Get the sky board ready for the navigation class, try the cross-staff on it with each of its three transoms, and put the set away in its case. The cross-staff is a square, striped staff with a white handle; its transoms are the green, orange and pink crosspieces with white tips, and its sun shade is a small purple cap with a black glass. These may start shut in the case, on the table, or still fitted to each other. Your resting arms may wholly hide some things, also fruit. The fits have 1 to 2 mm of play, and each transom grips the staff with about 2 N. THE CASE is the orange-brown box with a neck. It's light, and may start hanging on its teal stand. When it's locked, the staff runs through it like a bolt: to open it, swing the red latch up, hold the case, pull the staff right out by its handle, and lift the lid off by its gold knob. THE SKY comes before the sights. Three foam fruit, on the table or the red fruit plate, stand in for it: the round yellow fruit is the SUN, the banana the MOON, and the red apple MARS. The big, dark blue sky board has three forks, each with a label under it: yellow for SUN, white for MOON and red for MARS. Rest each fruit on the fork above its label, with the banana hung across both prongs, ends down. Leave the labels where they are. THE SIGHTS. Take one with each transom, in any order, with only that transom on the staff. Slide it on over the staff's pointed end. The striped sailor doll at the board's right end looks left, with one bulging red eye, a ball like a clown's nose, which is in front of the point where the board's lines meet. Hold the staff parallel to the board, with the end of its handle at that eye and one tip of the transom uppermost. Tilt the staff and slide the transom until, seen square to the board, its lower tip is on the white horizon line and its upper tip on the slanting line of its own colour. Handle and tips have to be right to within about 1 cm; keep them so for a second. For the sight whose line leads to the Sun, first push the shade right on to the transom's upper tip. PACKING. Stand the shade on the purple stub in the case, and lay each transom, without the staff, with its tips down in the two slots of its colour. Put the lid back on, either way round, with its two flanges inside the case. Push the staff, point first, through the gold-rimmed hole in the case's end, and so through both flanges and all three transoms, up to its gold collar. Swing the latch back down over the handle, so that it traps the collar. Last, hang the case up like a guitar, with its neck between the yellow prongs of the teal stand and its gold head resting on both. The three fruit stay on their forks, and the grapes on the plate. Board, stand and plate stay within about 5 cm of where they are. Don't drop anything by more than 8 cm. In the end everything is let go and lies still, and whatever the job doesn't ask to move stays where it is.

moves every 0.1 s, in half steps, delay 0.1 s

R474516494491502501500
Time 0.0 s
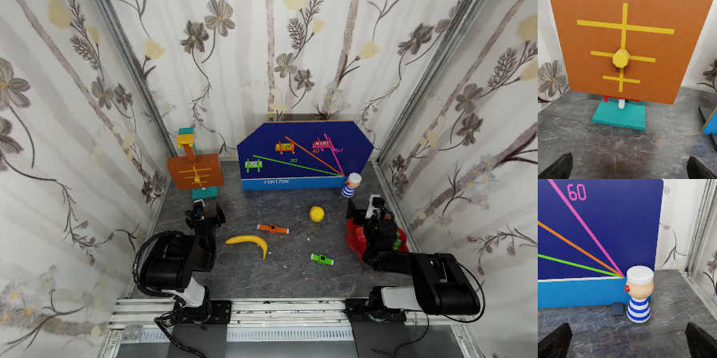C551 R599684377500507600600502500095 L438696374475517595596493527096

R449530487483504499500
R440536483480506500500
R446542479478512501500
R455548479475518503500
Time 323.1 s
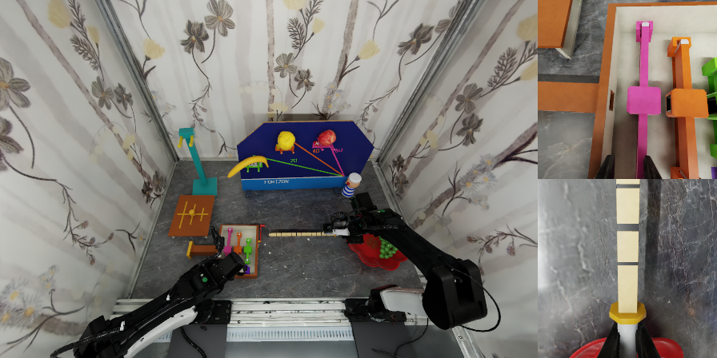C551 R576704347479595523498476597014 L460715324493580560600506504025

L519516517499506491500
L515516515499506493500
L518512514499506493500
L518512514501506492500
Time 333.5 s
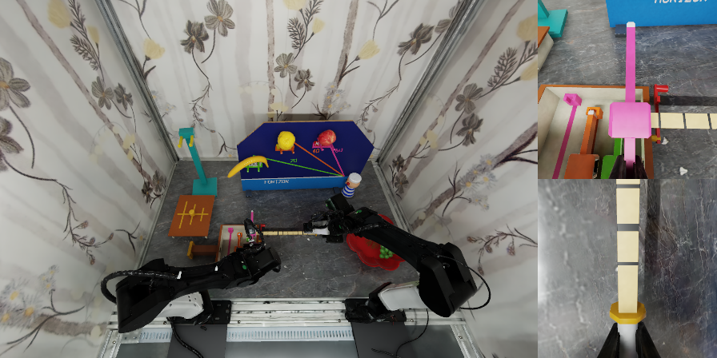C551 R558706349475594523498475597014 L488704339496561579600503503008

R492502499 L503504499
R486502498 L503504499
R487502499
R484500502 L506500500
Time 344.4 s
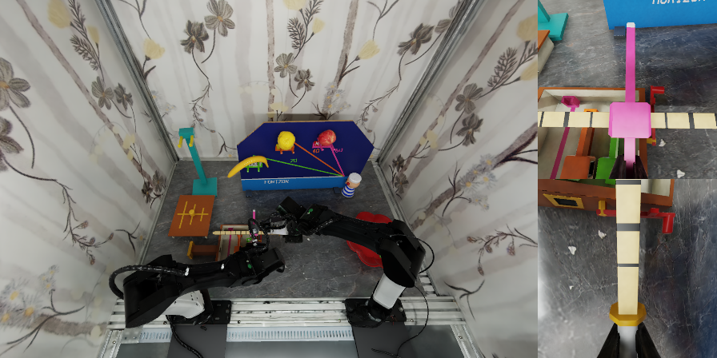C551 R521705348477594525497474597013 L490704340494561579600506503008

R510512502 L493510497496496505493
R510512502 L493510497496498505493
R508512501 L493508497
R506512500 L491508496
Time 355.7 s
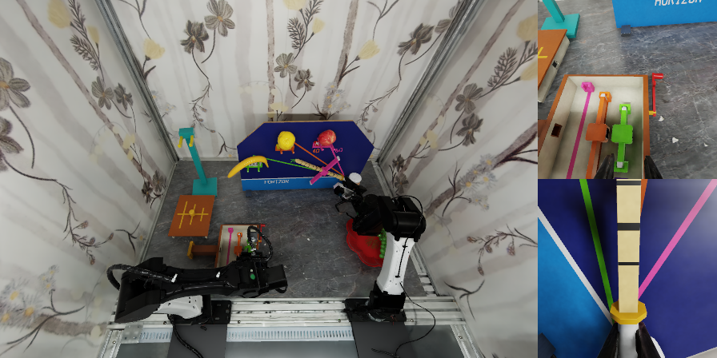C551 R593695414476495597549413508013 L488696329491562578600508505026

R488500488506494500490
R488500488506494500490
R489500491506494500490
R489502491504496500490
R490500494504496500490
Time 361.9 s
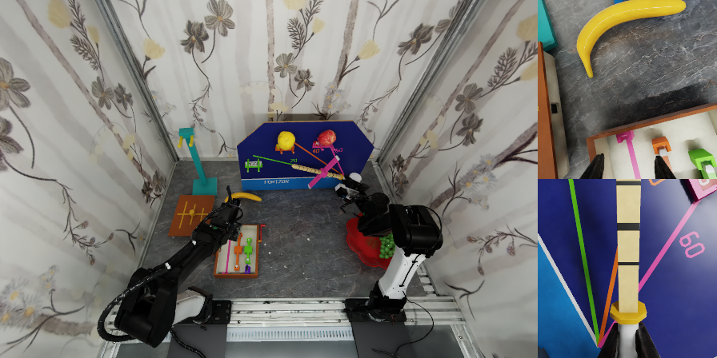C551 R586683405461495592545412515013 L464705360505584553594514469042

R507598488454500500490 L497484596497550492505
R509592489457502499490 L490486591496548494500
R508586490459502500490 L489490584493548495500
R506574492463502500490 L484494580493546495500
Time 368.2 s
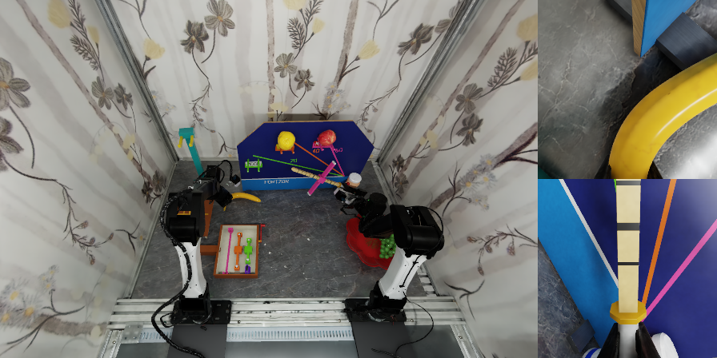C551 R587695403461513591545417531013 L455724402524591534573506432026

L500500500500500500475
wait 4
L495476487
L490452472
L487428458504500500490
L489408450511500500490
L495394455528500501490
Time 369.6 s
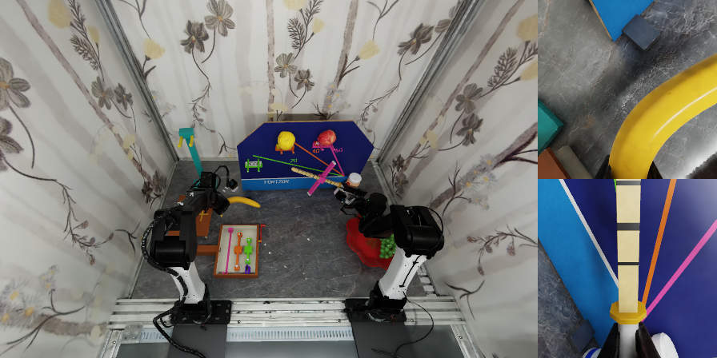C551 R587695403461513591545417531013 L455710386522586546573517434025

L521390502566496502490
L520386509568494503490
L519384512571492502490
L519382517571492502490
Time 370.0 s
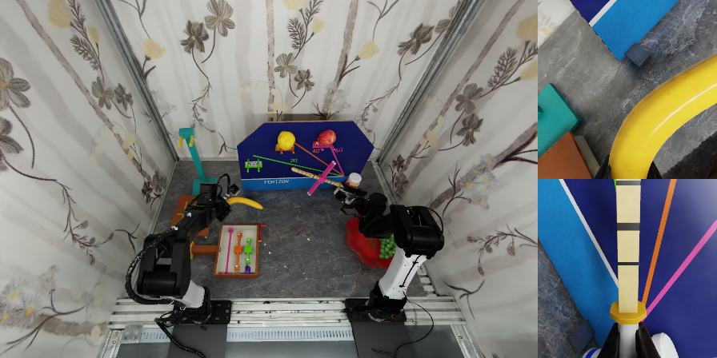C551 R587695403461513591545417531013 L459700381520572567573534441025

L519380517571492502490
L520376524574492500490
L520374526574492500490
L521370528574492500490
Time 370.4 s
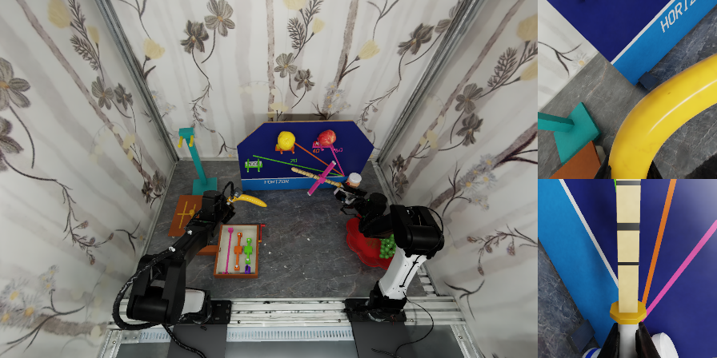C551 R587695403461513591545417531013 L463693380518556581572548451025

L520366530574490499490
L522360531576490499490
L522358531579490498490
L521358533578492500490
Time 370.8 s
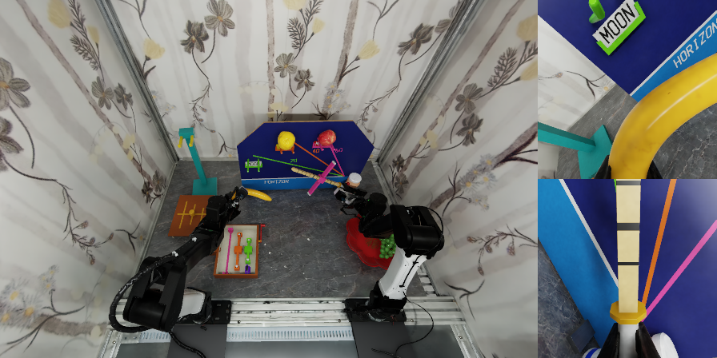C551 R587695403461513591545417531013 L468683383516533593572560466025

L518364534576490499490
L519366532575490501490
L521362528578490500490
L512376518564492498490
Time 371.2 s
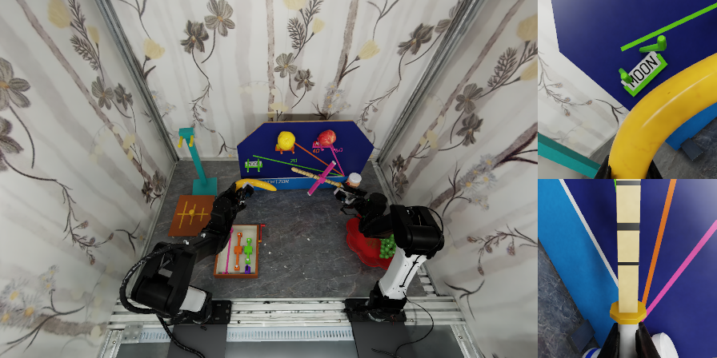C551 R587695403461513591545417531013 L472674388514509599571568484025

L501386509550494495490
L493392501540494493490
L496406500533496494490
L496422500526498496490
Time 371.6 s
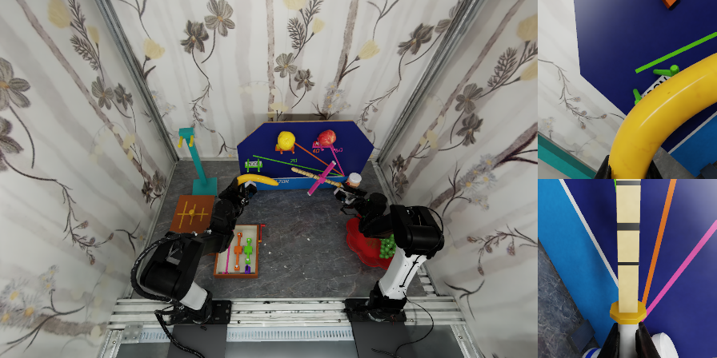C551 R587695403461513591545417531013 L474669390513495599571570494025

L497428501524498495490
L498438499521498496490
L497454497514498497490
L498474495507500499490
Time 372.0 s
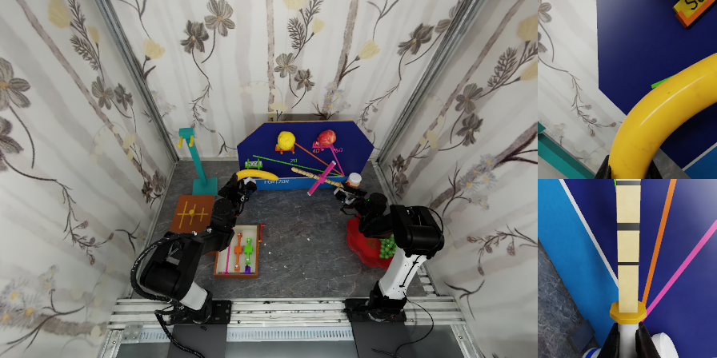C551 R587695403461513591545417531013 L474661391511486598572570502025

L499488497
hold
L501508503
L501508503
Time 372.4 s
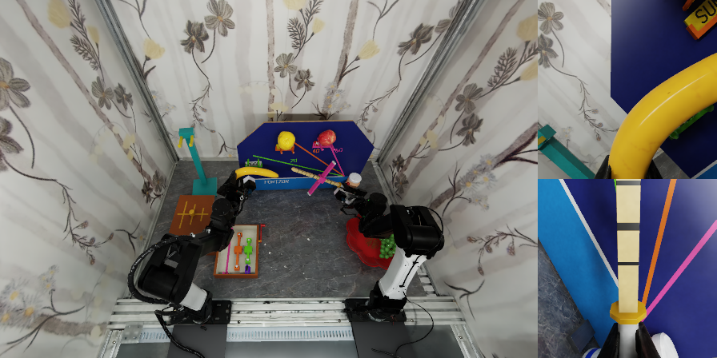C551 R587695403461513591545417531013 L473658390511483598572569504025

L501508503
L501508503
L499508502
L499508502
L502508501
L502508501
L502506501
L500504500
hold
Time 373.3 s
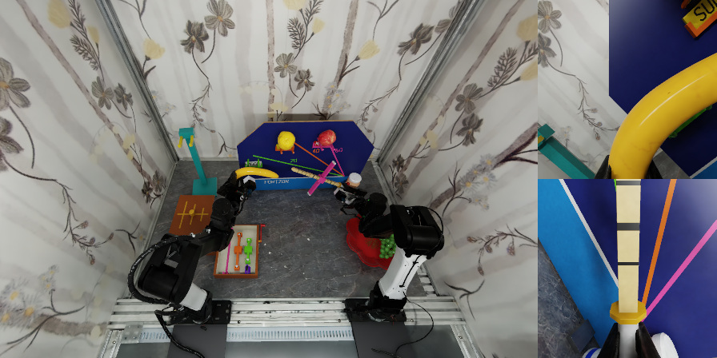C551 R587695403461513591545417531013 L473659390511484598572569503025

hold
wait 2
L500504522502500496490
L502506542
L505510561503500493490
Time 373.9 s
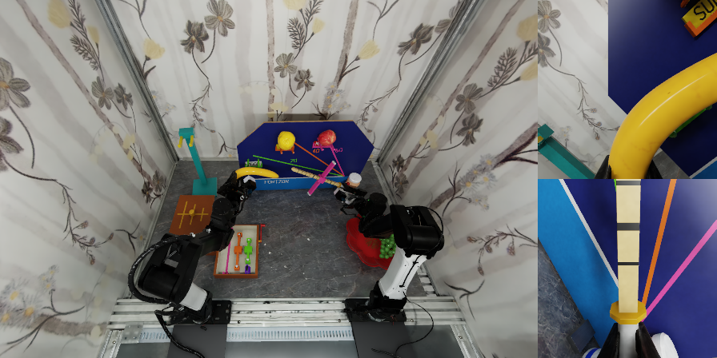C551 R587695403461513591545417531013 L474660392511485598572569503025

L503510564504502491490
L499502543506502492490
L499496534508502492490
L501494529508504492490
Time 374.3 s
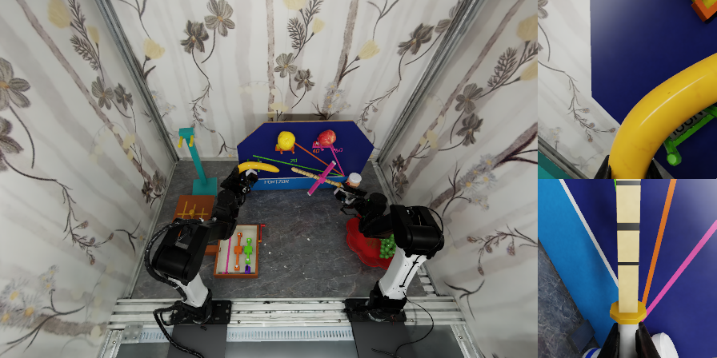C551 R587695403461513591545417531013 L474662401510486598573568502025

L503498529508504492490
L500508526505502493490
L499512519504502495490
L498512514504502495490
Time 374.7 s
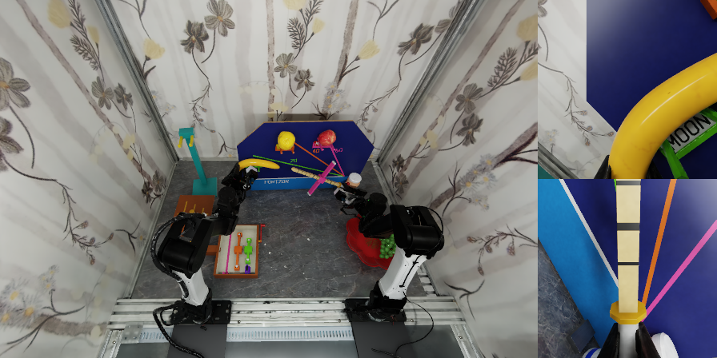C551 R587695403461513591545417531013 L475663405511484598574567503025

L498504510506502496490
L499504508506502496490
L499506508506502496490
L498510510506502496490
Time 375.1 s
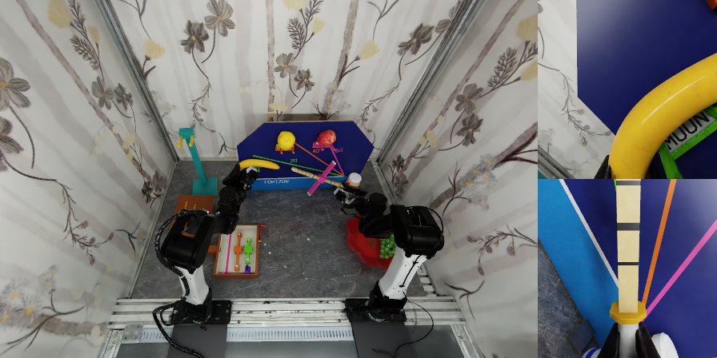C551 R587695403461513591545417531013 L475665406511484598574567503025

L497510507
L496504505
hold
hold
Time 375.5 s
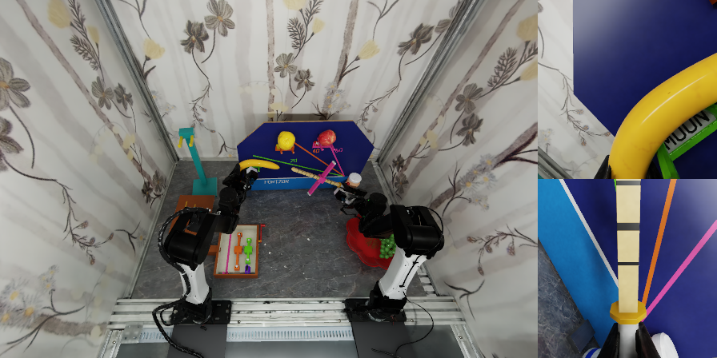C551 R587695403461513591545417531013 L475666407511483598575566503025

hold
hold
hold
hold
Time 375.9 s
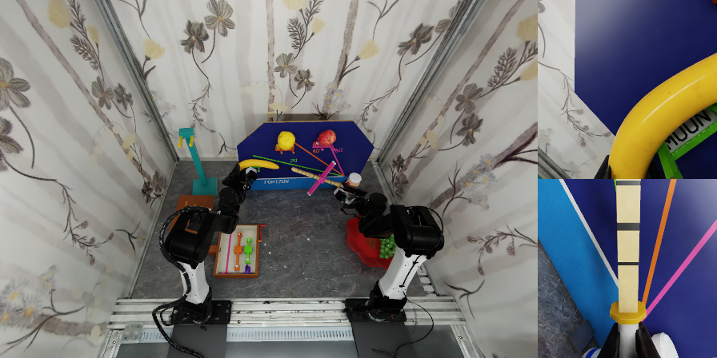C551 R587695403461513591545417531013 L474666407511482598576565504025

hold
hold
L500504500
L500506500
L500506500
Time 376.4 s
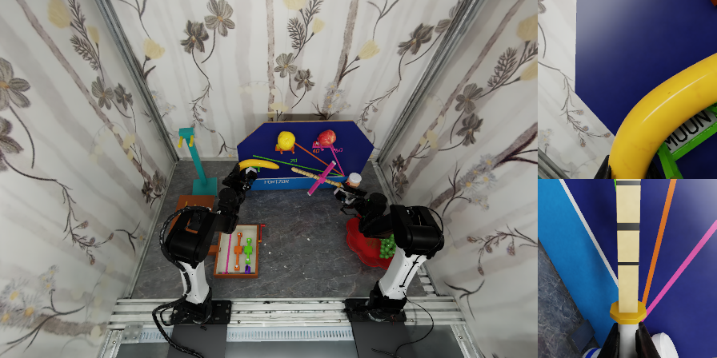C551 R587695403461513591545417531013 L474667407511481598576565504025

L500506500
L500506500
L500506500
L500506500
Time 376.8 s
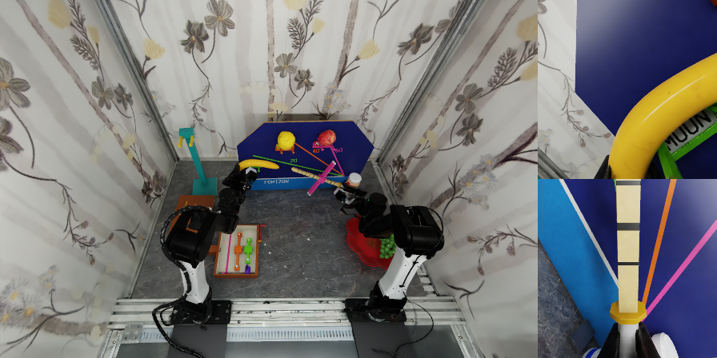C551 R587695403461513591545417531013 L474667407511481597576565504025

L500506500
L500506500
L500506500
L500506500
L500506500
L500504500
L500506500
L500504500
L500504500
L500504500
L500504500
L500504500
L500504500
L500504500
L500504500
L500504500
L500504500
L500504500
L500504500
L500504500
L500504500497500501514
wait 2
L501496498500500500490
L499492497503500499490
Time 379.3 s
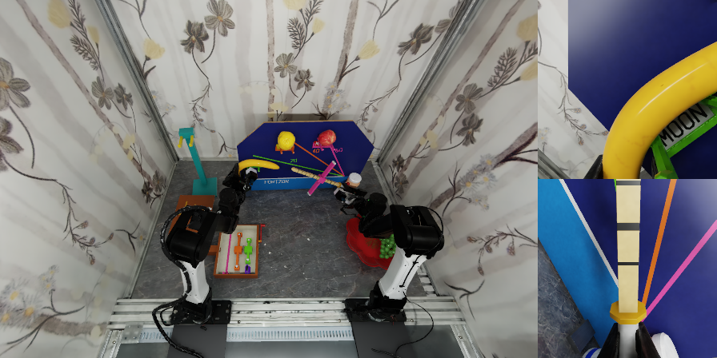C551 R587695403461513591545417531013 L475668408511483598575566502034

L499490497503500499494
L501496498
L501496498
L501496498
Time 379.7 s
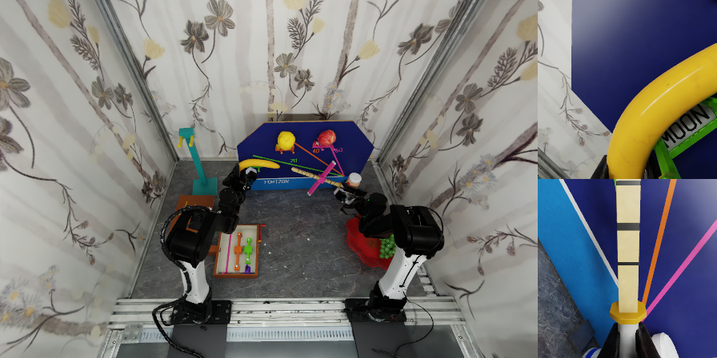C551 R587695403461513591545417531013 L474667408511482598576565503029

L501496498
hold
L501496498
L501496498
L501496498502500501505
L500496500502500501505
hold
L500492500
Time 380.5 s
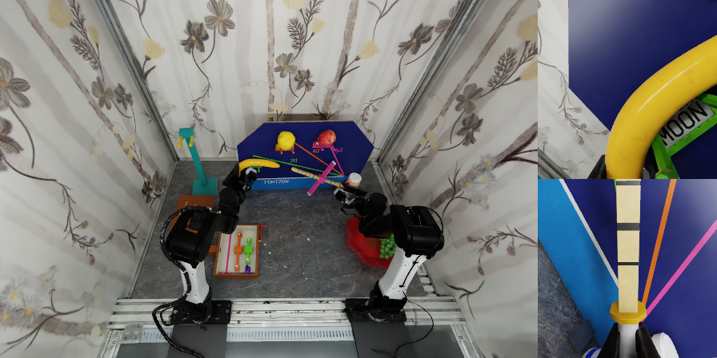C551 R587695403461513591545417531013 L474668408511483598575566502033

L500490500
L500490500
L501492498504500500508
L501492498504500500508
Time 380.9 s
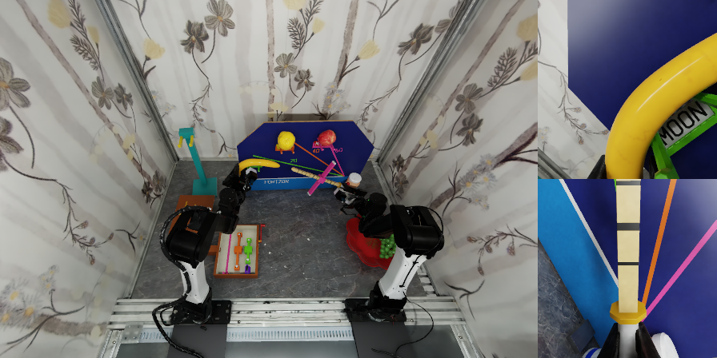C551 R587695403461513591545417531013 L474668408511484598575566502037

L500490500
L500492500
L500494500
L500494500
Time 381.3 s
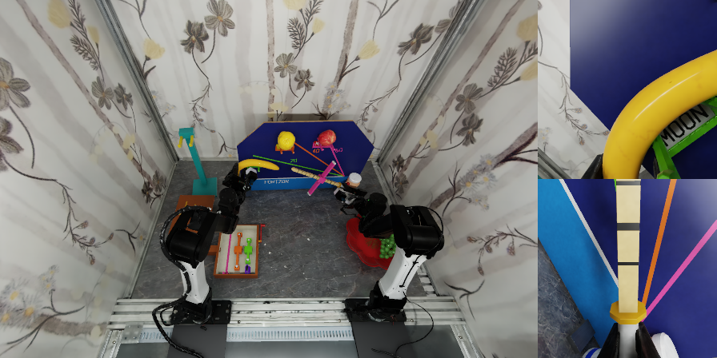C551 R587695403461513591545417531013 L474667407511482598575566503041

L500498500501500498510
L502500501500500500510
L502502501500500500505
hold
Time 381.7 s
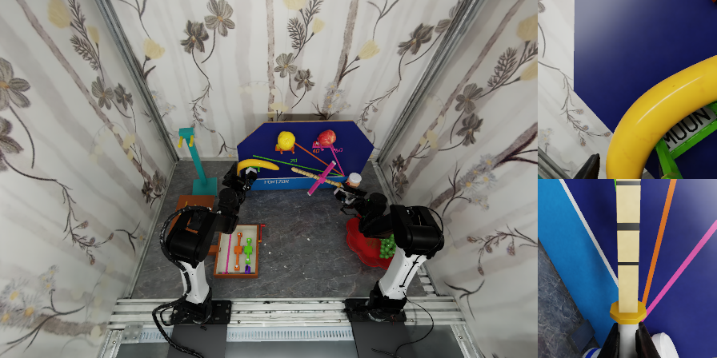C551 R587695403461513591545417531013 L474667407511482598575566504050

hold
hold
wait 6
R505508515508508501490 L498504490
R507514531516514503490 L497508477
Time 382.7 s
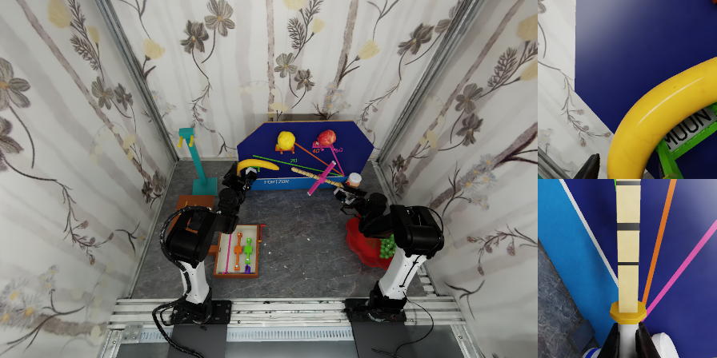C551 R587695403461513591545417531013 L474667407511481598575565504050

R511514541523520503490 L494512463
R508492547532520502490 L491510449
R507462544536516502490 L492500436
R508448538536514502490 L493484430507500499500
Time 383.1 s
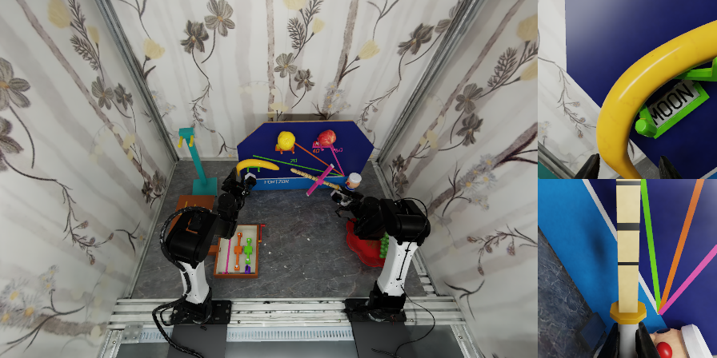C551 R589704409469510595547415525013 L473673402511486598574567501050

R507450529529510503490 L496476433508500497500
R503458519523508503490 L496476453508500497500
R500466511518504503490 L497480462508500497500
R497470507514502504490 L495486465505498498500
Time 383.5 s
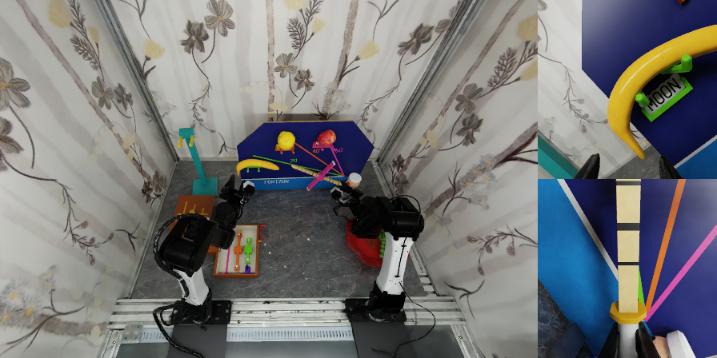C551 R590701411473503596548414516013 L473672394512484598575566502050

R497474507512502503490 L496492464
R497476507510502502490 L497486466
R497476507510500502490 L495484470505500498500
R496480505507500503490 L496486472
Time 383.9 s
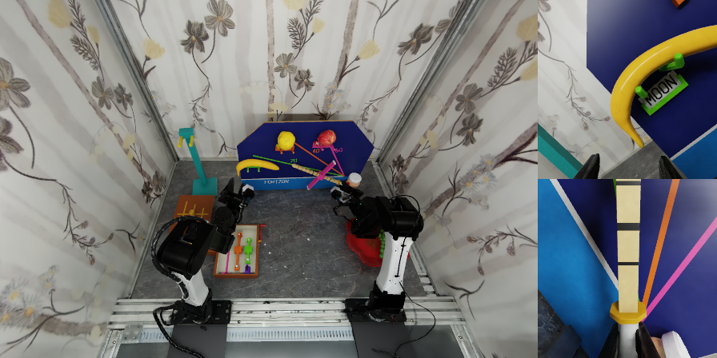C551 R590700412473500596548414514013 L472673390512484598575566502050

R498486504 L497490471
R499496502 L497490471
R500498500 L499490476
L498486484
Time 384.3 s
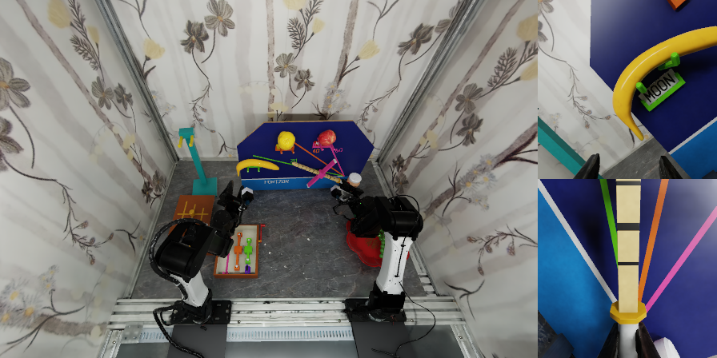C551 R590698412473497596549414511013 L472673387512484598575566502050

L498486488
L500488489
L500488489
L500488489
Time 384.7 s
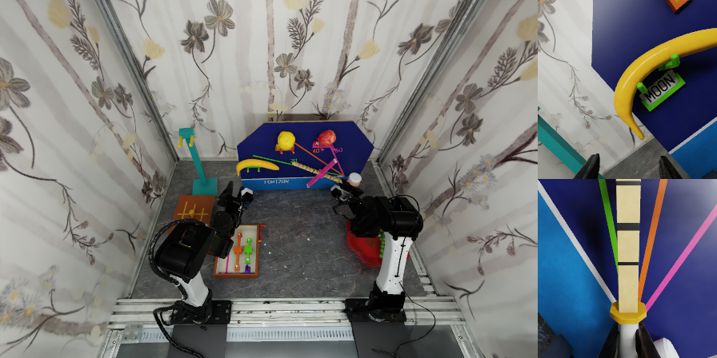C551 R590698412473497596550414511013 L472672387512483598575566502050

L499490491
L500494496
hold
hold
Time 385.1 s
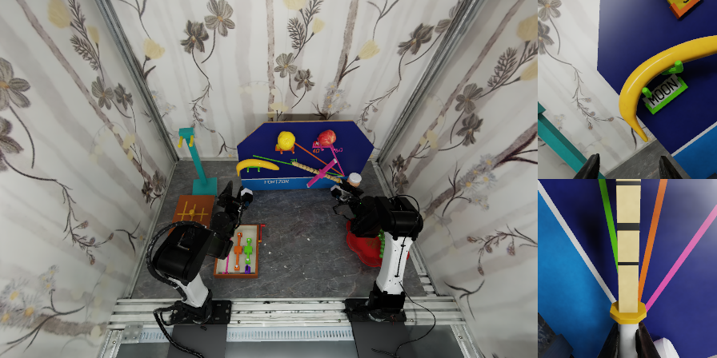C551 R590698412473497596550414511013 L471671386511482598575566503050

hold
hold
R503504499
R504504500
R506506500
R508506501
R508506501
R506506500
R504506500
R504506500
R504506500
R504506500
R504506500
R504504502
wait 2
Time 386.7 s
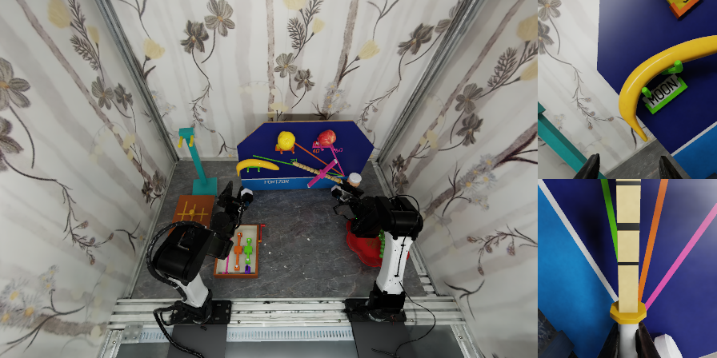C551 R590699412474498597550414511013 L472671386511482598575566503050

hold
hold
R502498501
hold
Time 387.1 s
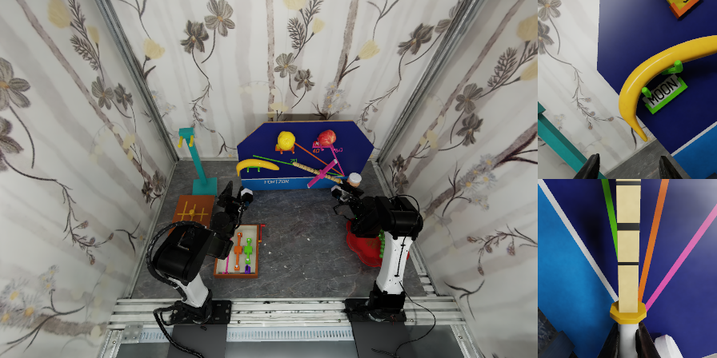C551 R590699412474498596550414511013 L472671386511482598575566503050

R504500500
R504500500
hold
hold
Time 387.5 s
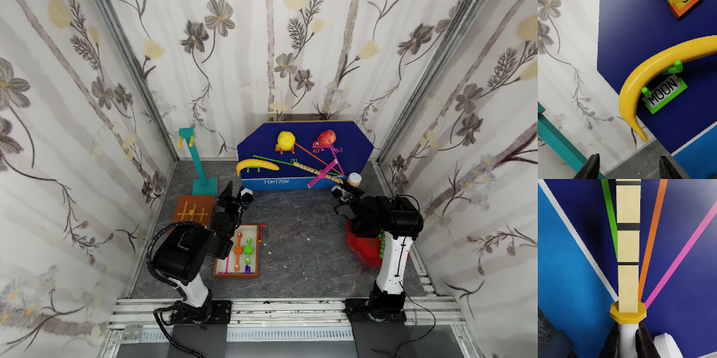C551 R591699412474498596550414512013 L472671386511482598575566503050

hold
hold
hold
hold
hold
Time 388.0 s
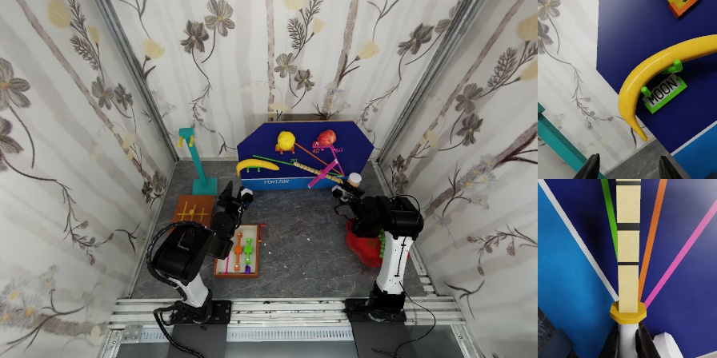C551 R591699412474498596549414512013 L472671386511482598575566503050

hold
hold
hold
hold
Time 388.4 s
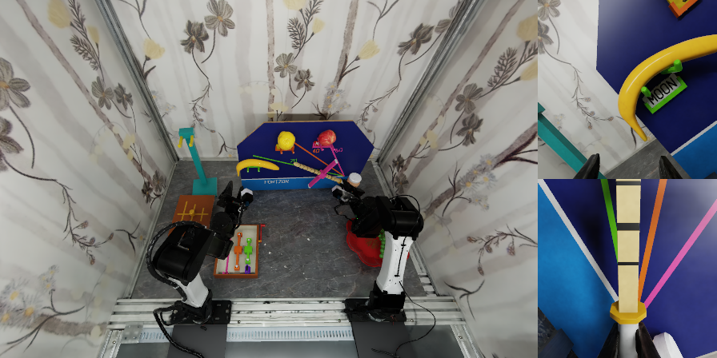C551 R591699412474498596549414512013 L472671386511482598575566503050

hold
hold
hold
hold
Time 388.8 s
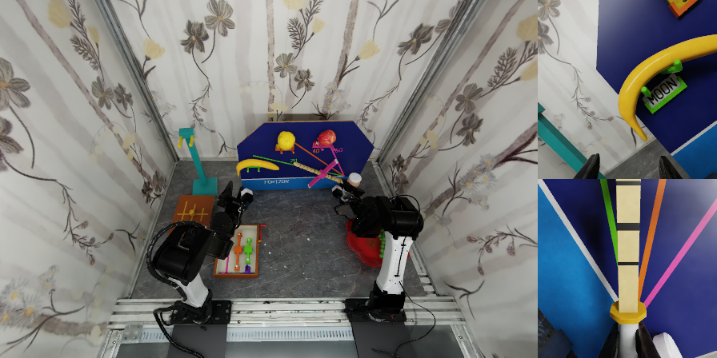C551 R591699412474497596549414511013 L472671386511482598575566503050

R494496493498498499490
R486492486496496498490
R485492474487490499490 L505490472499498493500
R487492464479486498490 L511480444495498487500
R487488458473482497490 L514470421493498480500
R492492468477486497490 L503476447494496482500
